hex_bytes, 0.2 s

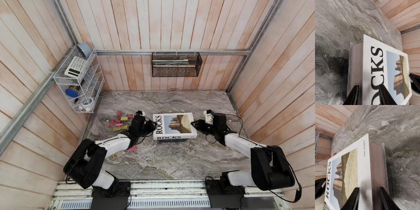R 237 771 466, -57 56 60, 69 72 -1, 29. L -24 764 458, 55 54 64, 69 -73 3, 29. Camera 883, 0 78 63, 100 0 0

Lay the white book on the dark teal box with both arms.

800800800800800800AC880080B7FE800800800ACB
